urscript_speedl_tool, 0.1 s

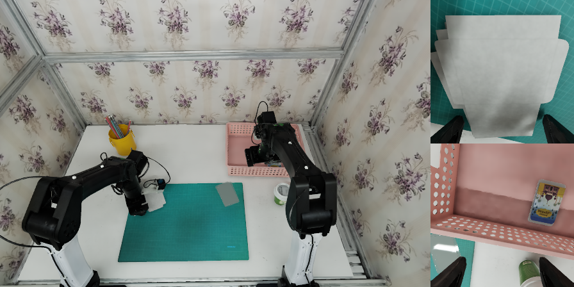R 170 755 543, -4 97 26, 99 0 15, 78. L -296 859 423, 0 100 -1, 40 -1 -91, 83. Camera 881, 0 76 64, 100 0 0

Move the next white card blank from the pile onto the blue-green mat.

speedl(in_tool([-0.035, -0.092, -0.021, 0.06, 0.03, -0.15]), a=5) # right
rq_move(23) # right
speedl(in_tool([0.000, 0.000, 0.000, 0.00, 0.00, 0.00]), a=5) # left
rq_move(11) # left
